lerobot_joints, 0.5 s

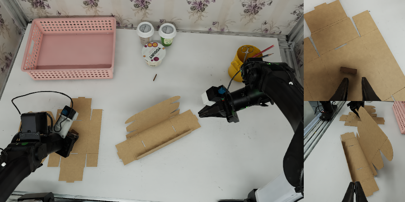R joints 0 101 72 -73 -54 -103, 272 -159 151, -13 82 -56, 99 15 -1, 0. L joints 2 68 22 -16 17 25, 243 266 26, 46 -27 -84, -46 -89 3, 19. Camera -24 -2 842, 44 0 -90, -1 -100 0
{"right_j1.pos": -0.1, "right_j2.pos": 100.9, "right_j3.pos": 71.7, "right_j4.pos": -72.8, "right_j5.pos": -54.5, "right_j6.pos": -102.6, "right_grip.pos": 0, "left_j1.pos": 2.3, "left_j2.pos": 67.7, "left_j3.pos": 21.8, "left_j4.pos": -16.3, "left_j5.pos": 17.4, "left_j6.pos": 25.5, "left_grip.pos": 22}

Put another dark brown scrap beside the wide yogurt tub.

{"right_j1.pos": -0.1, "right_j2.pos": 100.9, "right_j3.pos": 71.7, "right_j4.pos": -72.8, "right_j5.pos": -54.5, "right_j6.pos": -102.6, "right_grip.pos": 0, "left_j1.pos": 2.4, "left_j2.pos": 67.2, "left_j3.pos": 22.2, "left_j4.pos": -14.2, "left_j5.pos": 17.4, "left_j6.pos": 25.5, "left_grip.pos": 21}
